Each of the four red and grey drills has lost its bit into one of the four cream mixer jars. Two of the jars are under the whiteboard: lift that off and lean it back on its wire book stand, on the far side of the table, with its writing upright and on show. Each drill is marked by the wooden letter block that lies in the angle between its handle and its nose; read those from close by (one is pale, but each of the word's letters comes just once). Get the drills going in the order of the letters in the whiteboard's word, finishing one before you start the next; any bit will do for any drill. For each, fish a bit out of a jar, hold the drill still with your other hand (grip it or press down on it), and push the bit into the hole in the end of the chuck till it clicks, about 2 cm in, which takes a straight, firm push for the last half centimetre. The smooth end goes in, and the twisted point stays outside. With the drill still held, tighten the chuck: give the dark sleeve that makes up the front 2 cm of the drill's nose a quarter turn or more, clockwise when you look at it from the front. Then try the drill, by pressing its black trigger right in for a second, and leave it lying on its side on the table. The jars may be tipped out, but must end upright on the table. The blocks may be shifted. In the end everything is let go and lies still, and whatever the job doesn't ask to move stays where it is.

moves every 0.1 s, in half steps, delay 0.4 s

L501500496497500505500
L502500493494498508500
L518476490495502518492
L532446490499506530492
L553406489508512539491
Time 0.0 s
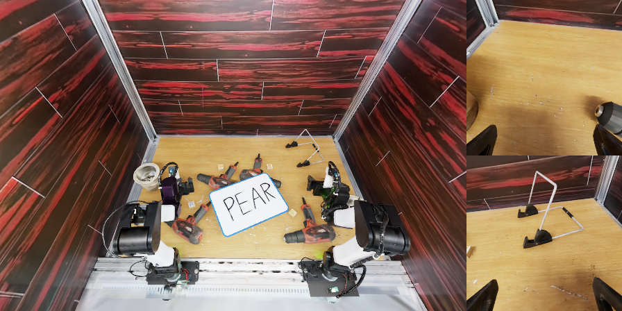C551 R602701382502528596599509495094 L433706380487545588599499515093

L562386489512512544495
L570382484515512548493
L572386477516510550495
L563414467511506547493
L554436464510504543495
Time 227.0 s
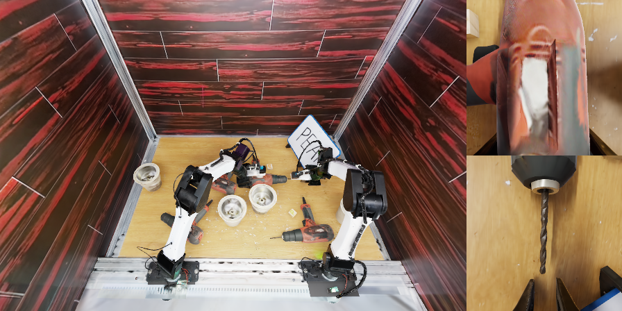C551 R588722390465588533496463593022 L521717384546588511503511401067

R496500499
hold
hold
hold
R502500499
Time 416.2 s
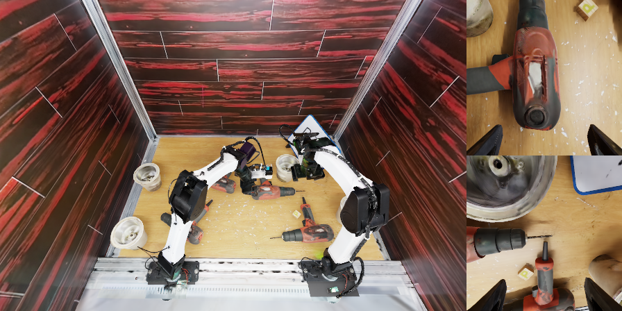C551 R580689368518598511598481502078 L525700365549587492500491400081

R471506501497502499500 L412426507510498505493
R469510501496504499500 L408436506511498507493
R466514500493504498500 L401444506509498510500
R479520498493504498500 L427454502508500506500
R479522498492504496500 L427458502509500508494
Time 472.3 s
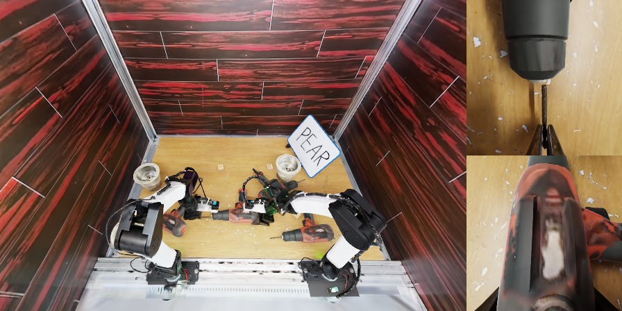C551 R520720338434575500499499600069 L461717336524597493501492400004

L501496508
L501496508
L502496506
hold
hold
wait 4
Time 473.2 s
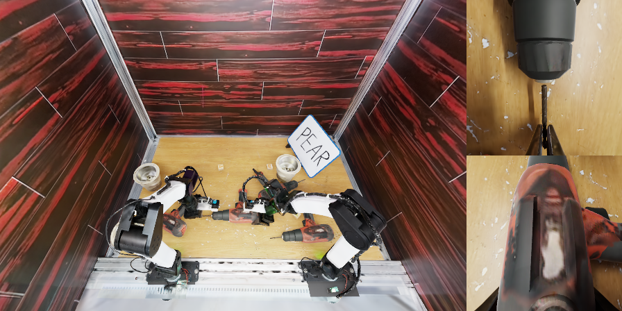C551 R520720338434575500499499600069 L462717337524597494502494400004

L502500499
hold
L504500499
L506500500
L506500500
L506500500
L507500502
L507500502
L511500503
L516500503
L518500503
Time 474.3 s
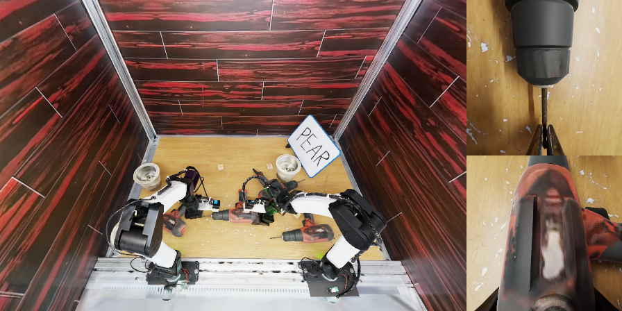C551 R520720338434575500499499600069 L463717337524597494501493400004

L517500501
R496496501499500503490 L520498502499500496497
R492492502499500504490 L520496504499500492497
R488490502502498506490 L523494505501502489497
R486488502502498506490 L525494507502502487497
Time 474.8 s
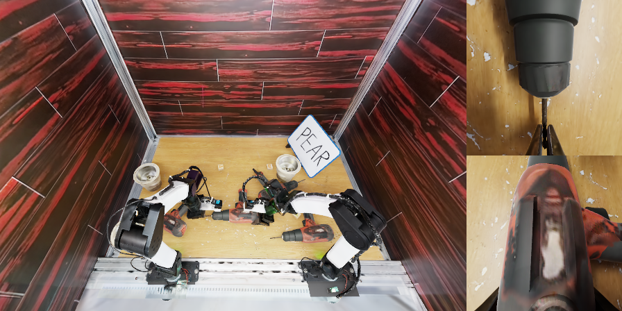C551 R520720338434575500499499600069 L465717337524597495501494400004

R486488502502498506490 L525494507502502487497
R486488502502498506490 L525494505502502487497
R490490503 L518496503501502489497
R495494504499500504490 L513498502500502494497
R497496503499502503490 L508498499499500496497
R496496501 L509498501
R496496501 L509498501
R496496501 L509498501
R496496501 L509498501
R496496501 L509498501
R496496501 L509498501
R496496501 L509498501
R496496501 L509498501
R496496501 L507498502
R496496501 L507498502
R496496501 L506500500
R496496501 L506500500
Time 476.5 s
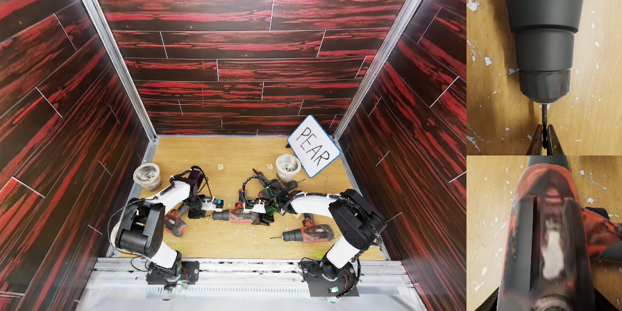C551 R520720338434575500499499600069 L466717337524597494502494400004

R496496501 L506500500
R498498501 L504500499
R500500500500500500490 L499500498500500500497
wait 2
L499500498500500500517
L499500498500500500517
L497500499500500500513
L483504499501498508500
L479504500502498512500
L479504500502500512500
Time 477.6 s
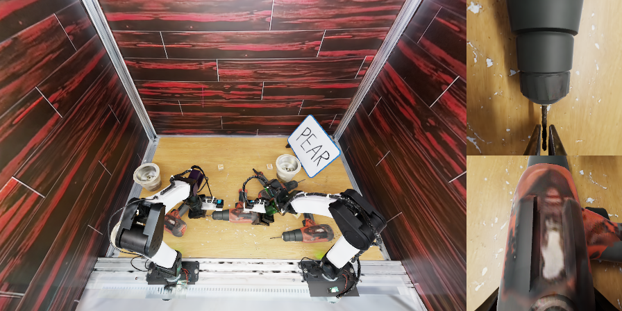C551 R520720338434575500499500600069 L467716338526596494501494400013

L481504500501500508500
L487504500501502504500
L487506500501502497500
L487510500501504491500
L485514499501504485500
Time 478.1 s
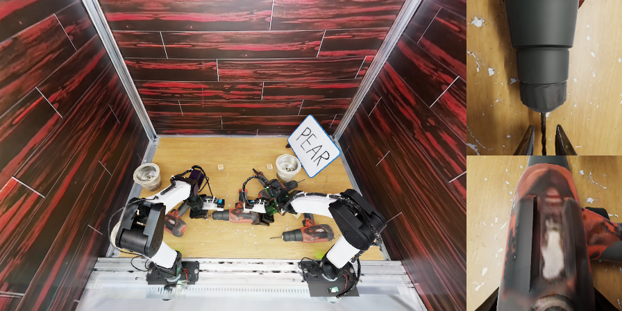C551 R520720338434575500499500600069 L468716338527596494501494400019

L486518494500504479500
L493514492498504482500
L498514492499504484500
L501514491499504484500
L496518489496502482500
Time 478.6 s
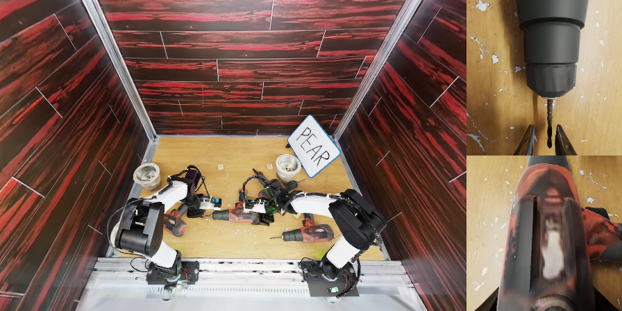C551 R520720338434575500499500600069 L465717339529596496502495400019

L499516490496502487500
L501514489496502487500
L500514487496502489500
L498514486494500489500
L502512487495500491500
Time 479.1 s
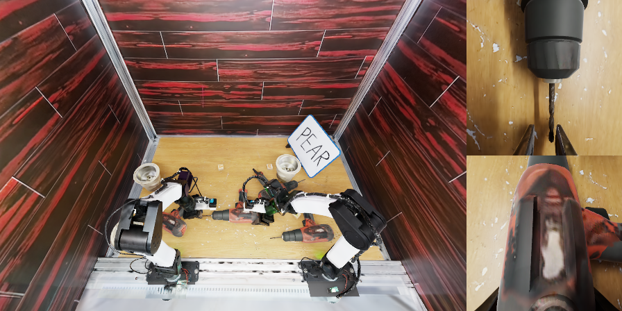C551 R520720338434575500499500600069 L462719339535594497503496400019

L506510487495502491500
L508508487496502493500
L506508487496502493500
L506508487496502493500
L505506490496502495500
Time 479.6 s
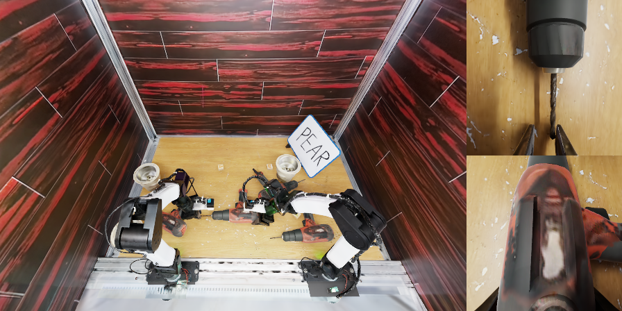C551 R520720338434575500499500600069 L460720339538593497503496400019

L505504494
hold
hold
hold
hold
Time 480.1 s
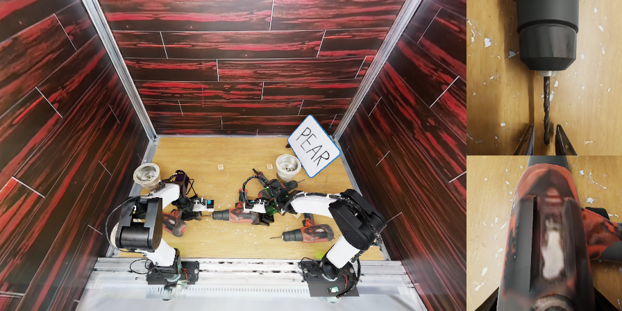C551 R520720338434575500499500600069 L461720338540592495502494400019

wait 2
L500504500
L503506501
L504508499
L504508501
L506506498
L506504498500500500500
L501506497499500503500
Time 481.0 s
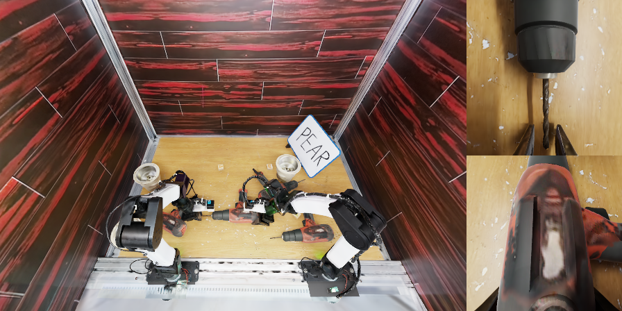C551 R520720338434575500499500600069 L461721337541591495502494400019

L498510494497500505500
L498510494
L499510496
L499510496
L498510494
L498510494497502505481
L499510496497502505481
L498508492495500506493
L498508492497500505500
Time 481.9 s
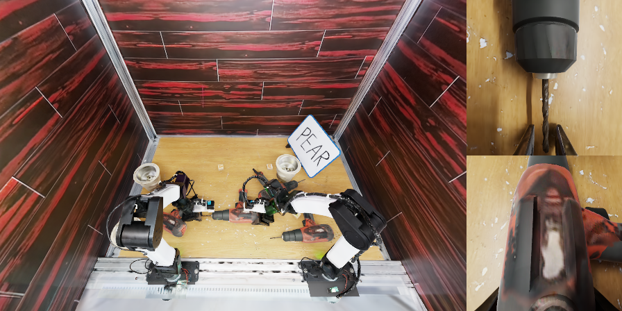C551 R520720338434575500499500600069 L461722337541591495502494400019

L498508492
L498508492
L498508492497500505498
L498508492
L498508492
L498508492
L498508492
L498508492
L498508492
L498508492
L498508492
L498508492
L498508492
L498508492
L498508492
R496504495500498500490 L506508492496502499498
R491506490498496501490 L513510489496504495498
R481512481498492501490 L527518479493506490498
R474518472497488503490 L538524469489508487498
R464524461495482504490 L549532457486510481498
R454532449493478504490 L562538445480514477498
R453534446493476504490 L567538445483514478498
R450536442494474506490 L572538443483516478498
R452536442493476504490 L573540445481516481498
R452534442493476504490 L573540445482516485498
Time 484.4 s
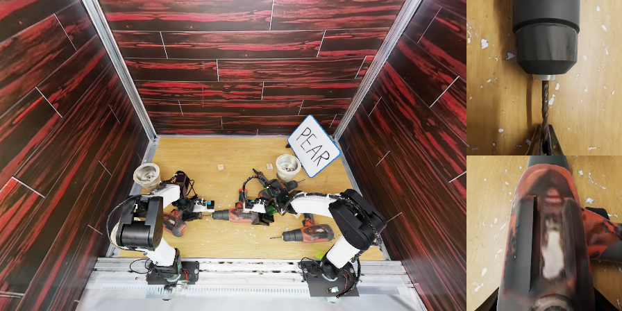C551 R520720338434575500500499600069 L461722338541591496502495400003

R453534444493476504490 L573542447483516486498
R453534444493476504490 L572542448484514488498
R455534443491476505490 L574544449482514489498
R455534443491476505490 L574544449482512489498
R455534445491476505490 L575544451483512486498
R455534445491478505490 L575544451482512485498
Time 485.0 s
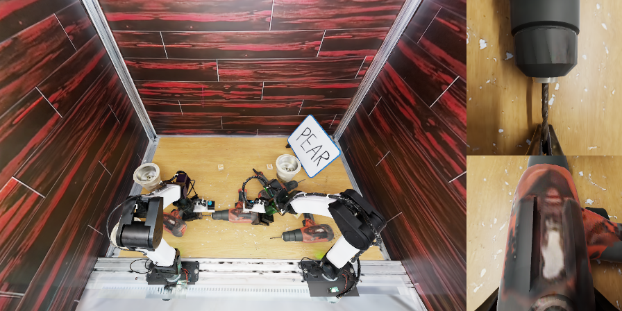C551 R520720338434575501499499600069 L462722338539592496500495400003

R465526457493482504490 L559534462488508487498
R473522467492486502490 L547528470489506491498
R500500500500500500490 L500500500500500500498
R500500500500500500490 L500500500500500500498
L500498500
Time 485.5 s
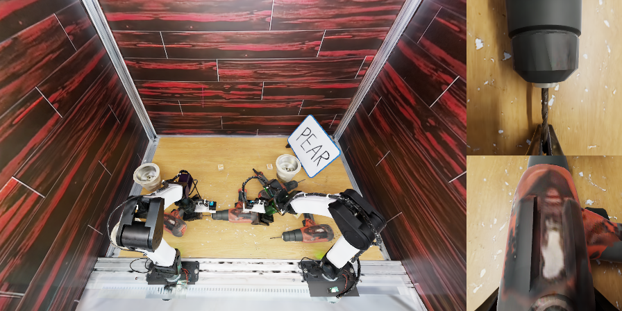C551 R519720338434575501499498600069 L461722337535594495500494400003

hold
L504500501
R500500500 L504500501
L504500501
hold
L504500501
L504500501
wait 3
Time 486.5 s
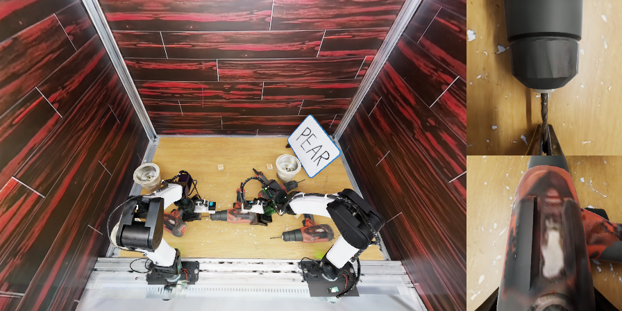C551 R518720338433574501498497600069 L460722336533594493501492400003

hold
hold
hold
hold
hold
L503500501
L500500500
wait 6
R500500500497500497490
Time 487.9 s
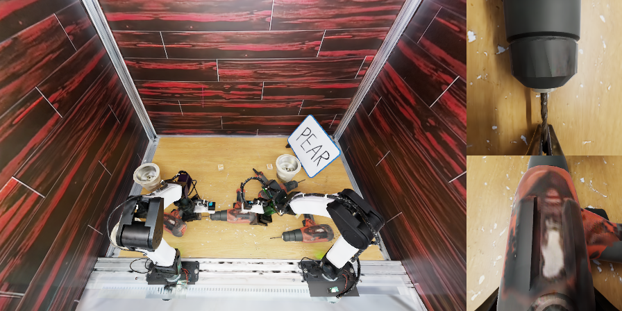C551 R518720338433574501498497600069 L460722336534594493501492400003

R500500500494500495490
R500500500494500495490
R500500500494500495490
R500500500496500495490 L500498500500500500540
L500498500500500500540
L500500506503500501536
L497506530514500504511
L496506535516500503506
L498508540518500505500
L498508540518500505500
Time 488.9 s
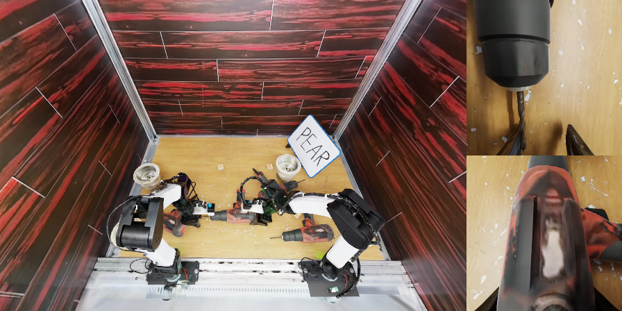C551 R518719338434575500498498600069 L461721332536592486501485401042

L496508541518500505500
L496498541518500505500
L496488541518500505500
L501486535513498502509
L505486530509498501509
L517482526495498497513
L526480521480496496509
L521480514480496498505
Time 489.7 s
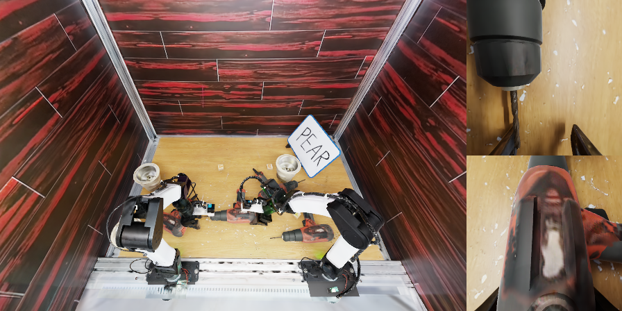C551 R518719338435576500498499600069 L461721331536592485501483401051

L521482506477494499500
R500500500 L500500500500500500500
L500500500500500500500
L494502495
L495500497
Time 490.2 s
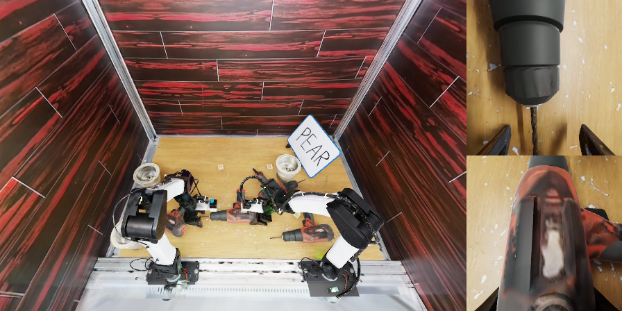C551 R518719338434575499498499600069 L464720334540590481499479402066

L494500495
L494500495
L495500497
L494500495
L494500495
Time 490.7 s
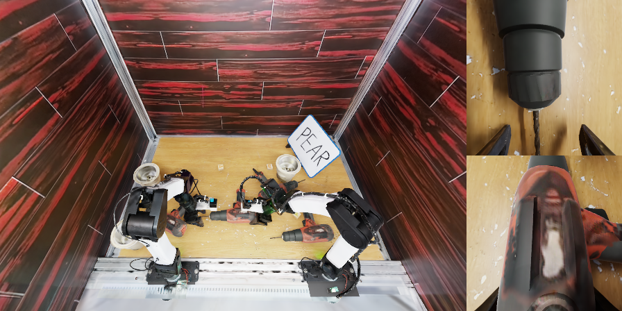C551 R518719338434575499498499600069 L465720335542588480499479402066

L495500497
L495500497
L494500495
L494500495
L494500495
L494500495
L494500495
L495500497
L495500497
L495500497
L495500497
L495500497
L495500497
L497500499501500502500
L500500500500500500500
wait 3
L495500497
L495500497
L496500499
L495500497
L495500497
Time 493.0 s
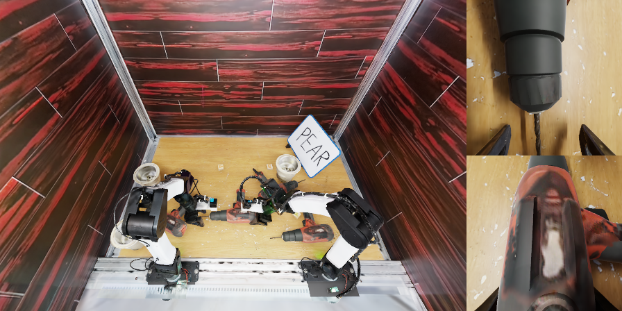C551 R518719338434575499498499600069 L465720335544588481498480402066

L495500497
L496500499
L496500499
L495500497
L496500499
L496500499
L499498496497498503500
L501498496494498502500
L511494494488496502500
L520492496482496502500
L533490498477496499500
L544490499475496495500
L549490501477496493500
L553490502476496491500
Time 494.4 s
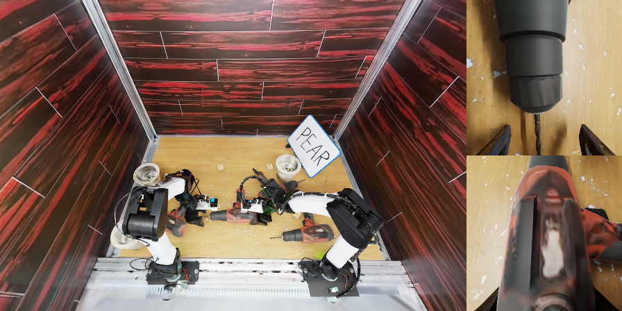C551 R518719338434575499498499600069 L466720335542588479499477403066

L549492503482496489500
L545494504486498488500
L536496501489496487500
L530496501494498487500
L525498500496498487500
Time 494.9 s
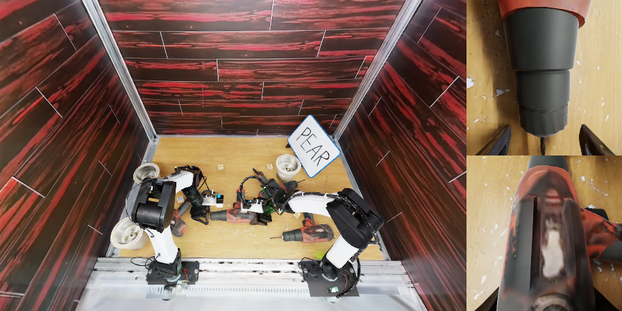C551 R518719338434575499498499600069 L471719336538587467500465406066

L525498500498498486500
L523498501498498486500
L523498501498498486500
L520498502498498488460
L515498501499498492460
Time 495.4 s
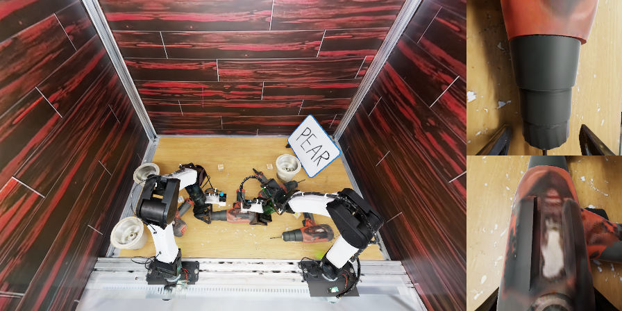C551 R518719338434575499498499600069 L473718337538585464500461408066

L509496503502498493478
L508494504503498495488
L508494504503498495488
L508496504503498495488
L507498510509498495490
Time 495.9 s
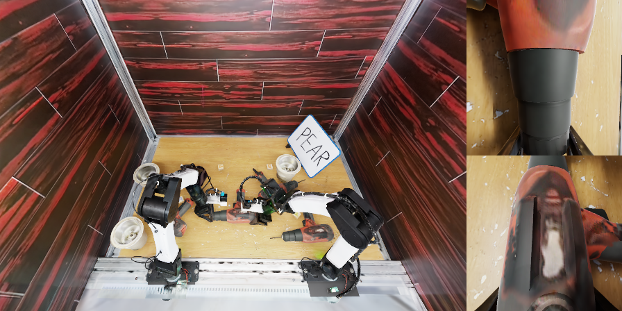C551 R518719338434575499498499600069 L475719336541583462500459409039

L507500517513498496490
L509500522526496496490
L509502529539496496490
L508500531549496497490
L508496533556496499490
L508494533559494500490
L508492533559494500490
L507490534559494500490
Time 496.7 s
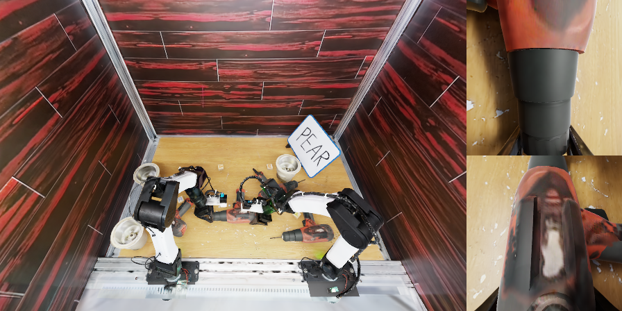C551 R518719338435576500497498600069 L475719336542586470501467406039

L507488534556494499490
L507486534559494500490
L507484534559494500490
L505484530557494501490
L505482530556494499490
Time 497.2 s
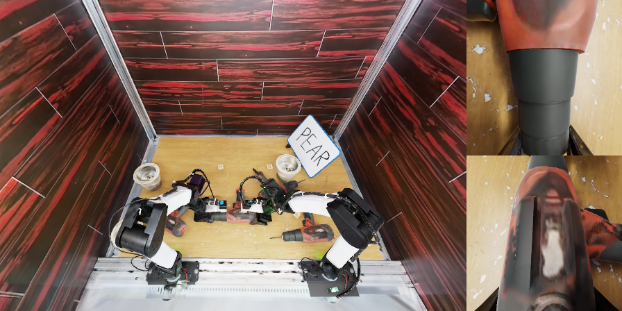C551 R518719338435576500497498600069 L475720337541591500503498400039

L505482523554494499490
L506482519552494498490
L506486513539496498490
L506488506527498498490
L506492500518500498490
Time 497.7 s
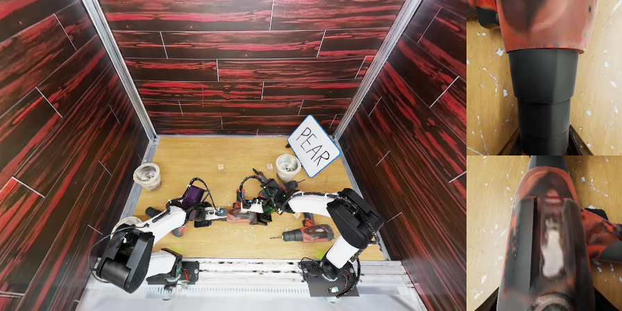C551 R518719338434576499498499600069 L475720338540587530505531405039

L506492500514500498490
L506492500510500497490
L506492500
L506494500
L506494500
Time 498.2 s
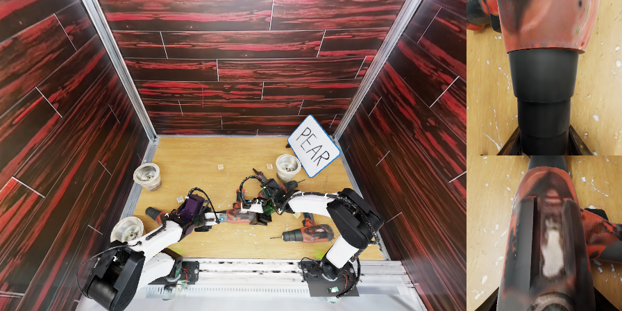C551 R518719338434575499498499600069 L475719338538579547506549413039

L506494500
L506494500
L506494500
L507494502
L507494502
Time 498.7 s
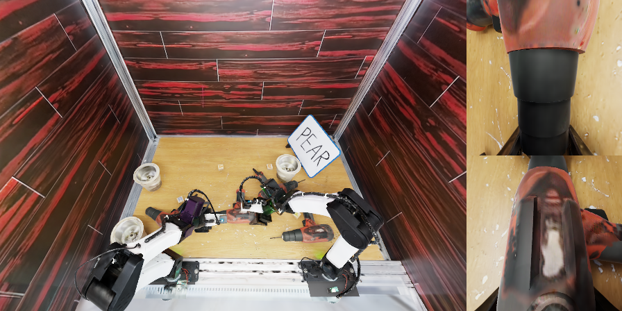C551 R518719338434575499498499600069 L475719338538578549506551414039

L505494503
L505494503
L505494503
L505494503
L505494503
L505494503
L505494503499502498525
R500502500 L505494503499502498525
L501500497496502501520
L480514496491496511500
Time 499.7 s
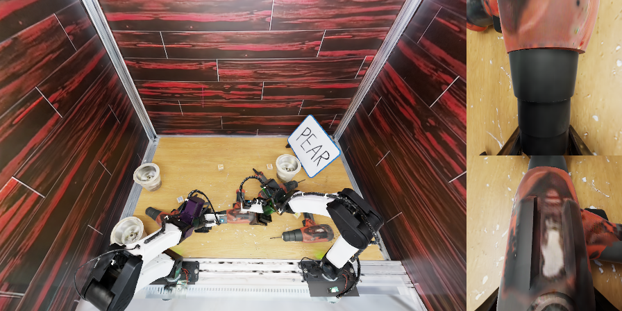C551 R518719338434575499498499600069 L475719338538578550506551414039

L473514496479494513500
L473514494469494514500
L472510496461496515500
L469510495455496516500
L467512494453498517505
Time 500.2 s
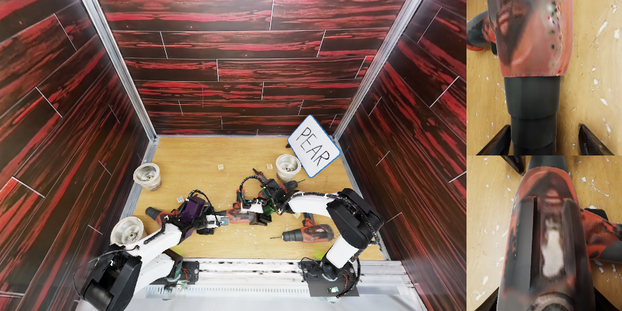C551 R518719338434575499498500600069 L479718335547577543504547412064

L467512489451502518505
L466516486449504518500
L465514482449504516500
L464516480449504516500
L465516476449506516500
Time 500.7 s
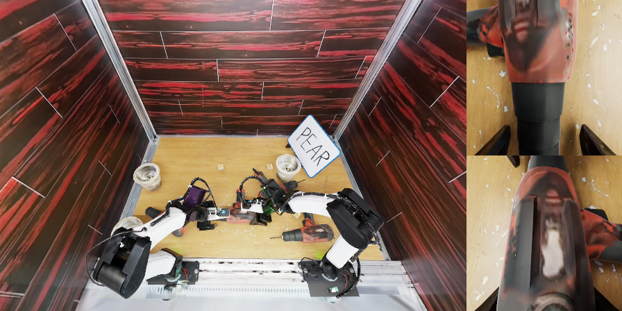C551 R518719338434575499498500600069 L480716336549585522504523403068

L465518476447508517500
L464516474446508515500
L465516476446508515500
L465516476448510514500
L466516479456510514500
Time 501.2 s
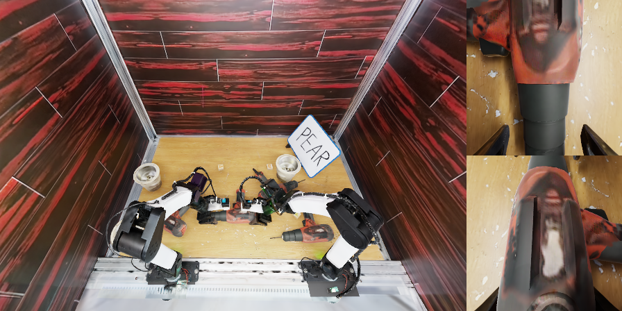C551 R518719338434575499498500600069 L480715337549587496502495400069

L464516480465508515500
L464514478473508515500
L466512477481508514500
L466514477486508515500
L464514478488506514500
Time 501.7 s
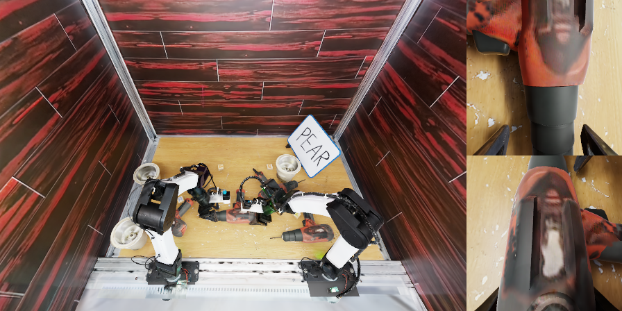C551 R518719338434575499498499600069 L481716339549583473500469405069

L464514480490506516500
L465516482490506516500
L465516482490506516500
L465516484490506516500
L473512488494506514500
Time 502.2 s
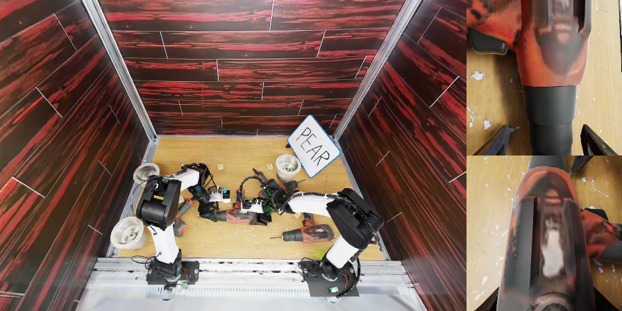C551 R518719338434575499498499600069 L481716339549581468499464407069

L481508493497506511500
L489504497500504506500
L494502500
hold
hold
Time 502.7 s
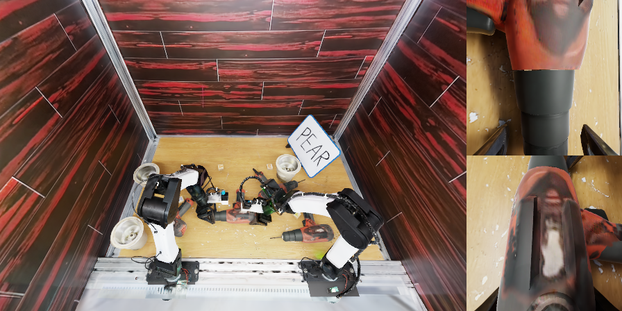C551 R518719338434575499498499600069 L477718337545581463499459409069

hold
hold
L501500502500498500460
L501500502500498500460
L501500502500498500475
L503500501500500500487
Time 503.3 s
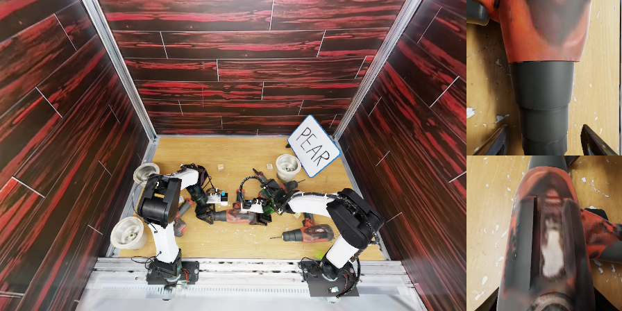C551 R518719338434575499498499600069 L476718336543582463498460409069

L501500502500498500487
L501500502500498500487
L502502506506498500490
L502504512511498501490
L501506516523496501490
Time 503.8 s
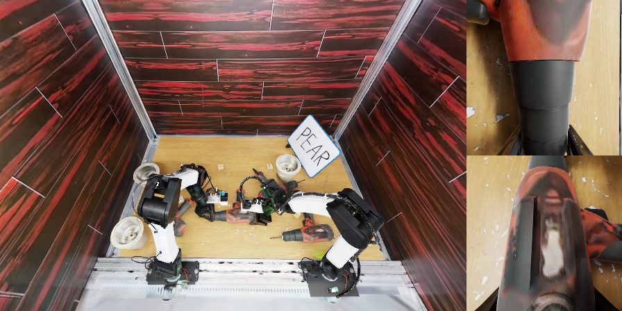C551 R518719338434575499498499600069 L476718336543582463498459409039

L503508522536494501490
L503506522551494501490
L502504527558494503490
L502502527559494502490
L503500528559494502490
L503498528559494502490
L501496529559494502490
L501496529559492502490
